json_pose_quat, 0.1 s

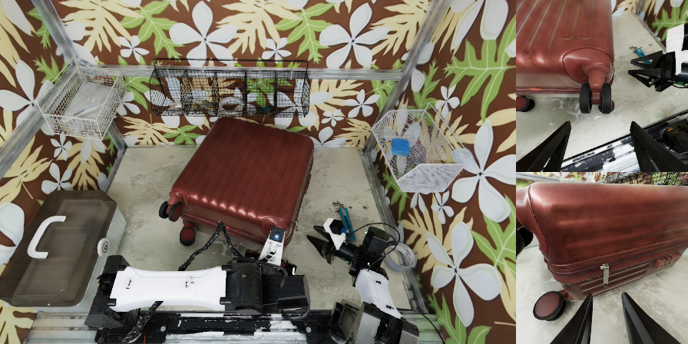R 250 -239 129, 61 77 -21, 78 -62 0, 36. L 131 -96 225, 68 -20 -70, -31 -95 -3, 75. Camera -110 -55 899, 62 0 -79, 0 -100 1
{"right": {"position": [0.250, -0.239, 0.129], "rotation": [0.275, -0.701, -0.337, -0.565], "gripper": 0.036}, "left": {"position": [0.131, -0.096, 0.225], "rotation": [0.048, 0.910, -0.152, 0.384], "gripper": 0.075}}

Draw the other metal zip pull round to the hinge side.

{"left": {"rotation": [0.051, 0.910, -0.151, 0.382], "gripper": 0.076}}
